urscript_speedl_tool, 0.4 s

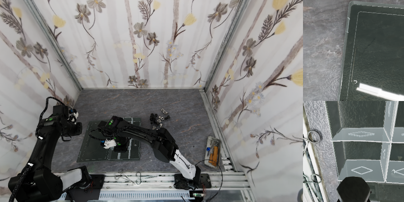R -160 772 274, 5 99 -13, 3 12 99, 15. L -441 725 366, -5 95 32, 99 0 17, 20. Camera 887, 0 77 64, 100 0 0

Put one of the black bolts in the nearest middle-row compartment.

speedl(in_tool([0.019, -0.014, 0.008, 0.00, 0.00, -0.04]), a=5) # right
rq_move(255) # right
speedl(in_tool([0.000, 0.000, 0.000, 0.00, 0.00, 0.00]), a=5) # left
rq_move(201) # left
